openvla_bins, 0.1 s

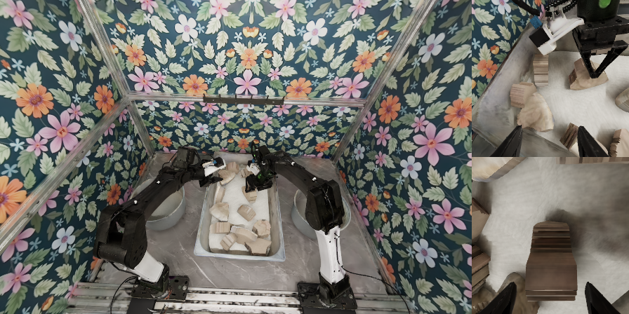R 83 155 893, -37 63 69, 86 -4 50, 65. L -77 74 822, 71 9 70, 29 87 -40, 52. Camera 865, 1 -69 -72

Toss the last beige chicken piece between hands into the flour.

127 130 131 128 128 128 178 128 128 128 128 128 128 147
